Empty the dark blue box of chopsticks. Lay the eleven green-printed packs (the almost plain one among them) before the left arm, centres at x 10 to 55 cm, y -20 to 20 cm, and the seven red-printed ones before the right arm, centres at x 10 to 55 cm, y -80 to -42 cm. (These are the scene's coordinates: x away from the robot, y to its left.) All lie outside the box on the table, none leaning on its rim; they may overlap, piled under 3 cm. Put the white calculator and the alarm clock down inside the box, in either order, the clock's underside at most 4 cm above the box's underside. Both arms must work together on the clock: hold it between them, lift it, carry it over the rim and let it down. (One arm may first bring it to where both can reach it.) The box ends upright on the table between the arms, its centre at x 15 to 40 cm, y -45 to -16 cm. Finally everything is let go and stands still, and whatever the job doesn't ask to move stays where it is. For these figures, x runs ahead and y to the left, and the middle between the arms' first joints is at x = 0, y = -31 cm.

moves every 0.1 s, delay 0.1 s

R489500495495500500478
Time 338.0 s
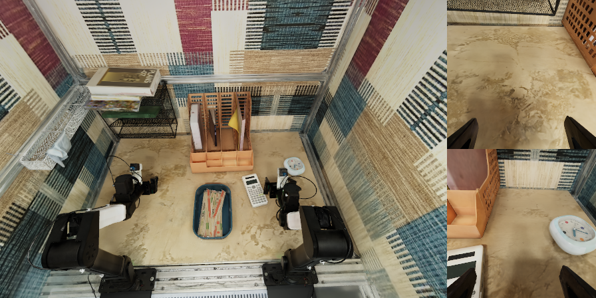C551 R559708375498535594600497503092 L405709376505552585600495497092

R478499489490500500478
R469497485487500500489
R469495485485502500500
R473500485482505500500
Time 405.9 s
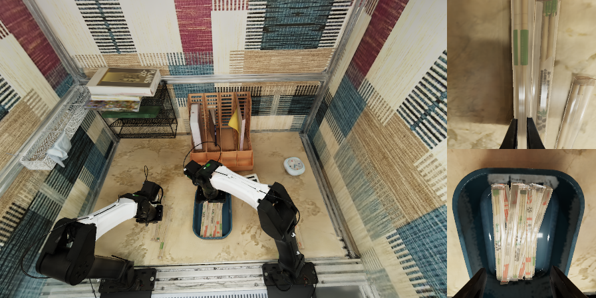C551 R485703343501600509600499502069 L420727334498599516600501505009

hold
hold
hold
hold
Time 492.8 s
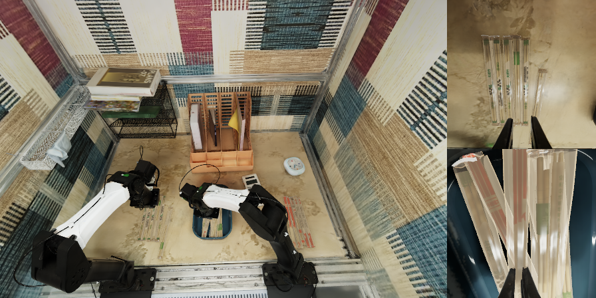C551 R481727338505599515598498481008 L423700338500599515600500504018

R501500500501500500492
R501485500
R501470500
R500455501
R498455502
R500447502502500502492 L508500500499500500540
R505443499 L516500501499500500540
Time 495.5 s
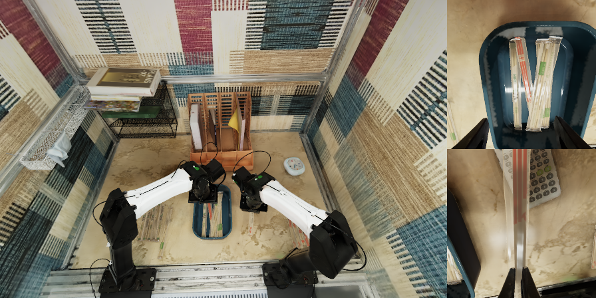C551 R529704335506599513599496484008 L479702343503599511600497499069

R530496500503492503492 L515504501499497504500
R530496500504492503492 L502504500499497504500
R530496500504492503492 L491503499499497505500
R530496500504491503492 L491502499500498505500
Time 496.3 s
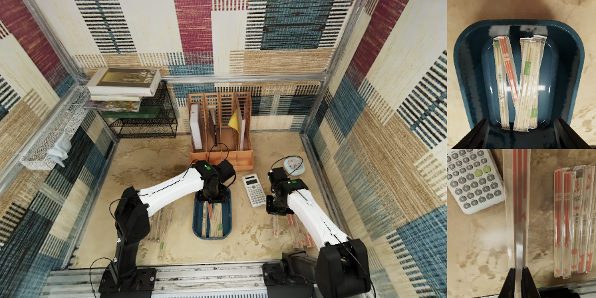C551 R553707333504599512599497488008 L485702343501600509600499501069

R528497501504490502492 L497502500
R529497502505490502492 L498502500
R529498503505490502492
R530498502505489502492
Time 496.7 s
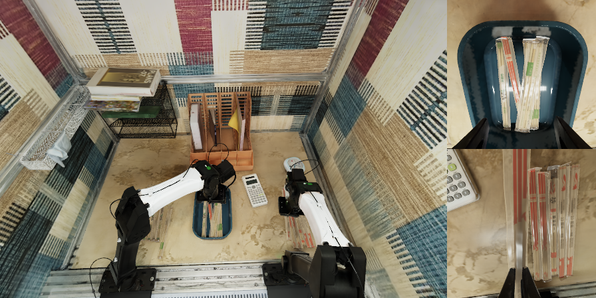C551 R564708332503599511599498490008 L485702343500600510600500501069

R529497504505489501492
R529498504505489501492
R529500504504489501492
R531500505504490501492
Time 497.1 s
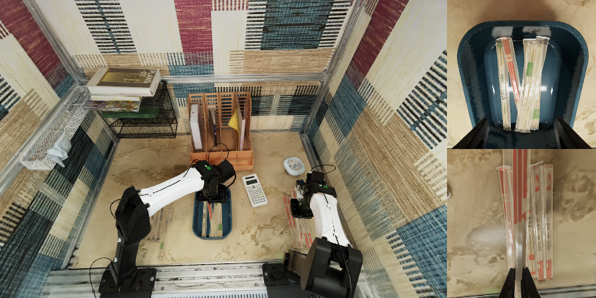C551 R576710331502599512600499493008 L485703343500600510600500501069

R530502506505490501492
R531503508506489501492
R528508510507490500492
R525513511507491499492
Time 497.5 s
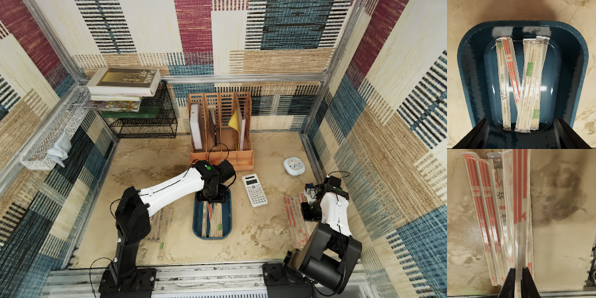C551 R588714328499599510600502497008 L485703343500600510600500501069

R517517513507492499492
R510519511506493500492
R506517510506495500492
R504509510506496500492
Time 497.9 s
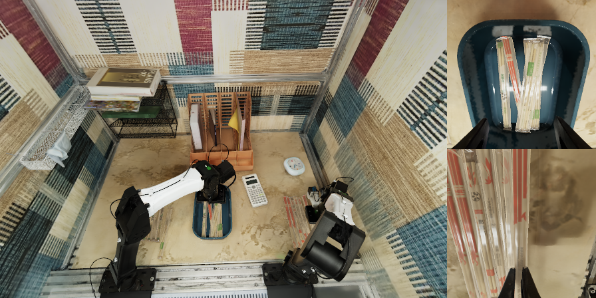C551 R592722329498599511600502502008 L484703343499600509600501501069

R503506510506497499492
R502505510505498500492
R500507508505498500492
R500506507504498501492
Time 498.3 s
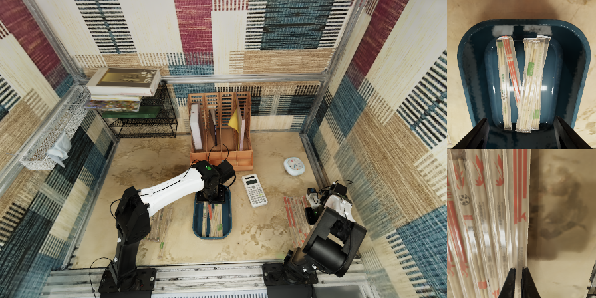C551 R593725330499599512600501503008 L484703342499600509600501501069

R499505507504498501492
R500505508504499500492
R499506507504499500492
R499503506504499501492
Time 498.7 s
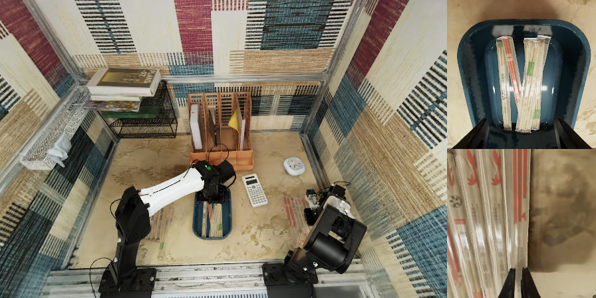C551 R593728330499599513600500503008 L484703342499600509600501501069

R499500506503499501492
R498499504
R498499503
R498499503
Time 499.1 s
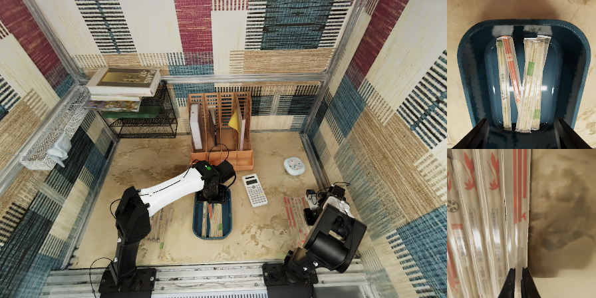C551 R593728331499599514600500504008 L484703342499600509600501501069

R498499503
R498499502
R498499502
R498499502
R499499501
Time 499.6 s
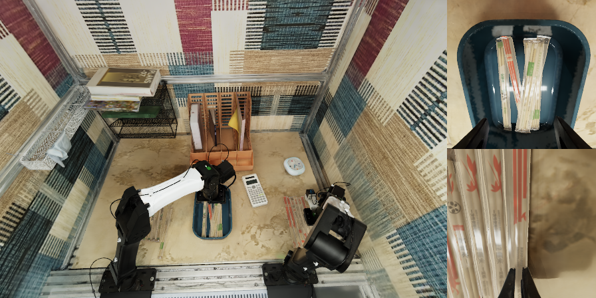C551 R593729331498599515600501504008 L484703343499600509600501501069

hold
hold
hold
hold
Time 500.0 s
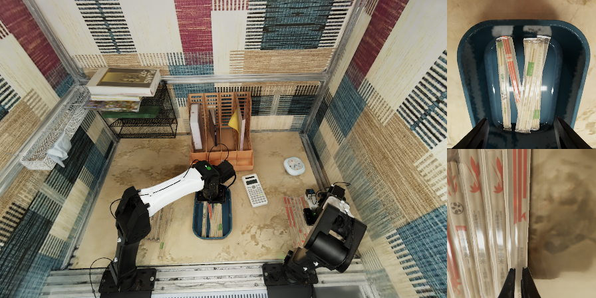C551 R592729331498599515600501505008 L484703343499600509600501501069

R500499500501500500514 L504505491503505500460
R500499500500500500510 L508511481506509499460
R500499500500500500507 L509518479507511499477
L513512483510511496500
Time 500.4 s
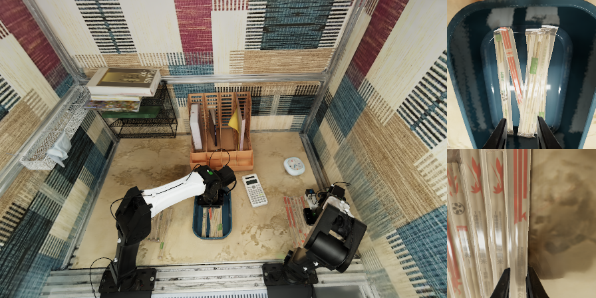C551 R592729331498599516600502505018 L484712336495600507600505495030

R501484500 L514505498510507493500
R501469500 L511503507510503493500
R502454502 L509504511508501494500
R503461502 L507499510507501495500
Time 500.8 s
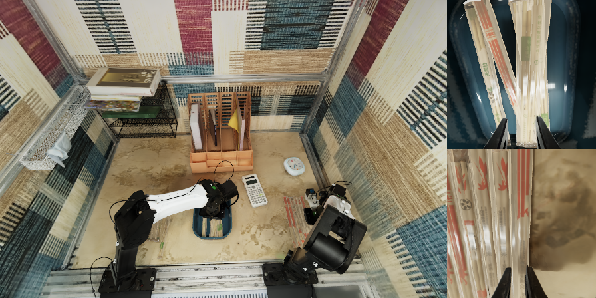C551 R592724331497599515600502505017 L486718333498599511599504490029

R498463499 L506501509506501496500
R493464495 L505506508506501497500
R492456496 L503512507505500498500
R495464499 L502508506504500498500
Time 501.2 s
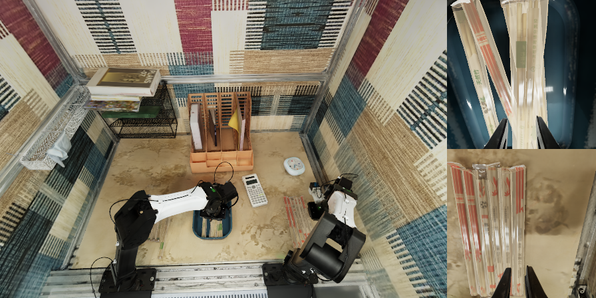C551 R593713332498599516600501505017 L486721334500599513599501490029

R484470499 L503502507504500498500
R474477499 L503499507503500499500
R477481500 L502498505
R479483502500504499500 L501498504
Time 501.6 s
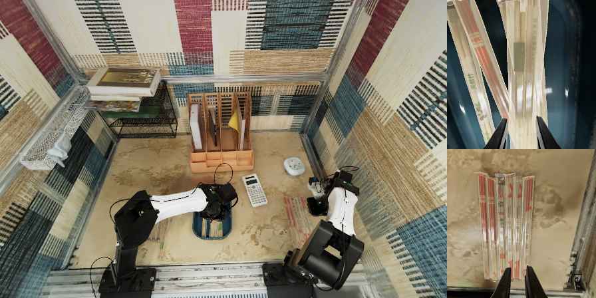C551 R588705332497599516600502507017 L487723334502599514599500490029

R481489503500505498500 L501498504
R480491504499504498500 L501498504
R489493502500504498500 L501498504
R493495501500505497500 L501498503
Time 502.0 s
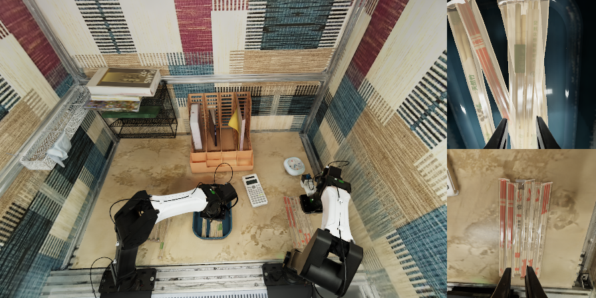C551 R580702334495599515600504508017 L487723335501599516599500490029

R494495501500505497500 L501498502
R492495502500503497500 L502498501
R493496501500503497500 L502498501
R495497501500503497500 L502498501
